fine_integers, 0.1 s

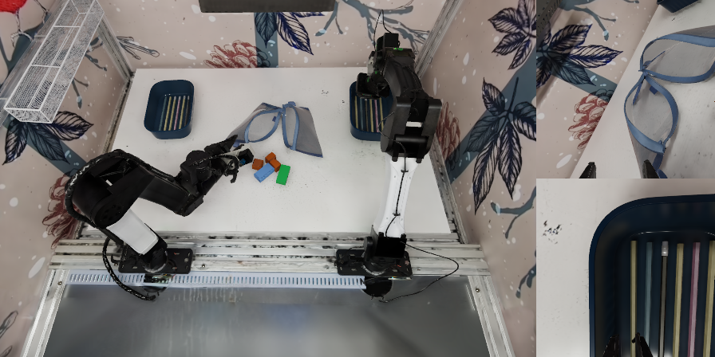R 545 -331 101, 37 9 -92, -8 -99 -13, 10. L 324 82 139, 86 -48 -15, -39 -46 -80, 31. Camera -198 -36 882, 47 3 -88, 1 -100 -2
54522,-33109,10061,-29728,1591,-5678,997,32371,8176,13886,-16406,14461,-18456,3063

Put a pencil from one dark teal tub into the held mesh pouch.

54551,-33120,10068,-29728,1591,-5678,1012,35209,12567,9188,-12890,18413,-15923,3936
